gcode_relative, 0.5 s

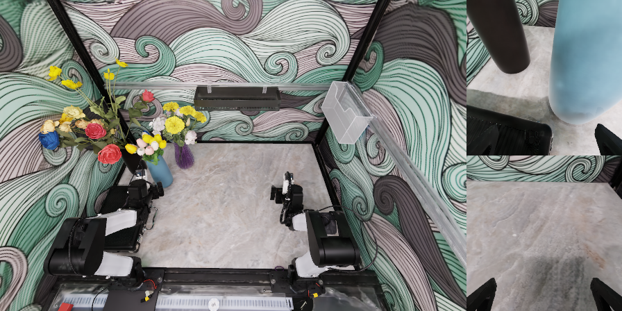R 379 -299 72, 89 -1 -46, 0 -100 1, 94. L 373 341 89, 84 23 -49, 25 -97 -4, 94. Camera -128 -65 886, 66 1 -75, 1 -100 0

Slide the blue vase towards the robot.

T2 G91 G1 X5.6 Y-3.4 Z14.1 A0.0 B-9.5 C-10.9 S94.2
